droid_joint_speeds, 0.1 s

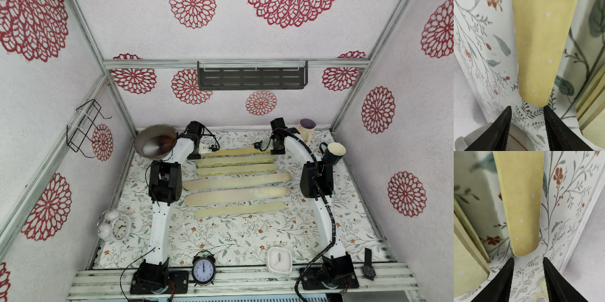R joints 11 152 138 -52 7 -80, 602 -206 27, 46 -5 -89, 89 1 46, 45. L joints -10 144 123 -43 -11 76, 582 223 25, 45 10 -89, -88 -7 -46, 46. Camera -119 70 892, 63 -2 -77, -3 -100 0

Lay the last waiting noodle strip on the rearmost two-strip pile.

[0.00, -0.02, -0.03, 0.01, 0.04, 0.01, 0.52, -0.01, -0.02, -0.06, 0.06, -0.04, -0.03, 0.52]
